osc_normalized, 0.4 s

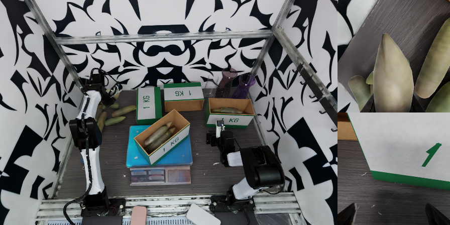R 364 -286 52, 85 1 -52, 5 -100 6, 91. L 577 343 106, 44 -1 -90, -69 -65 -33, 37. Camera -117 -9 959, 57 -1 -82, -3 -100 -1

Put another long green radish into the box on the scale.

[0.000, 0.000, 0.000, 0.000, 0.000, 0.000, -1.00, -0.465, -0.453, 0.385, -0.201, 0.039, -0.006, 1.00]
